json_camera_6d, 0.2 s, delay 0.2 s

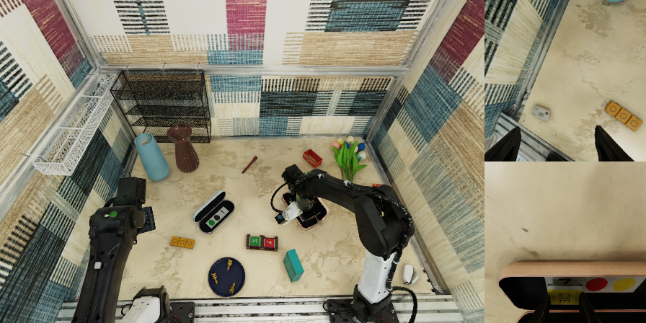R 237 197 930, 19 54 82, -43 -70 57, 29. L -329 185 715, -42 27 87, 87 -15 47, 71. Camera 875, -1 -63 -77
{"right": {"position": [0.237, 0.197, 0.930], "rotation": [-0.882, 0.461, -0.095, -0.429, -0.704, 0.566], "gripper": 0.029}, "left": {"position": [-0.329, 0.185, 0.715], "rotation": [-0.256, -0.952, 0.170, 0.869, -0.150, 0.471], "gripper": 0.071}}

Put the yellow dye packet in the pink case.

{"right": {"position": [0.241, 0.204, 0.929], "rotation": [-0.876, 0.472, -0.099, -0.437, -0.689, 0.578], "gripper": 0.023}, "left": {"position": [-0.329, 0.184, 0.715], "rotation": [-0.256, -0.952, 0.170, 0.869, -0.150, 0.471], "gripper": 0.072}}
